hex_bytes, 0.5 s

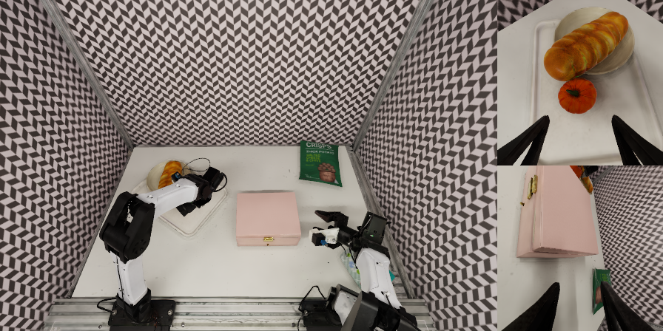R 236 763 362, -60 45 66, 8 -79 60, 55. L -249 817 487, -50 77 39, 64 2 77, 87. Camera 894, -1 78 63, 100 1 0

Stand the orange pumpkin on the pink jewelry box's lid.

801800805800800800668800800800800800800063
